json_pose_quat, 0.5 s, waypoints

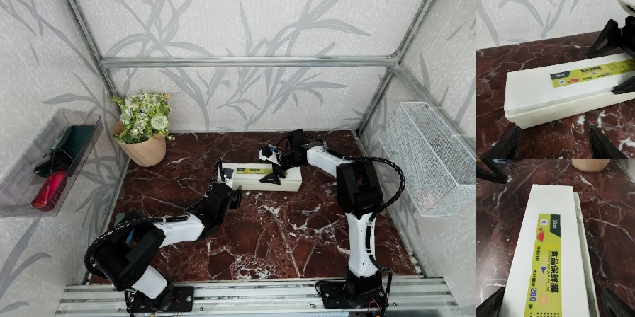R 441 -45 88, 5 83 -55, 100 -4 3, 94. L 350 83 117, 87 -27 -41, -29 -96 0, 65. Camera -142 66 880, 63 -1 -77, -2 -100 0
{"right": {"position": [0.441, -0.045, 0.088], "rotation": [0.318, -0.630, -0.616, -0.349], "gripper": 0.094}, "left": {"position": [0.350, 0.083, 0.117], "rotation": [0.080, 0.830, -0.124, 0.539], "gripper": 0.065}}

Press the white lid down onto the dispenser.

{"right": {"position": [0.433, -0.047, 0.096], "rotation": [0.335, -0.632, -0.607, -0.345], "gripper": 0.095}, "left": {"rotation": [0.079, 0.830, -0.123, 0.539]}}
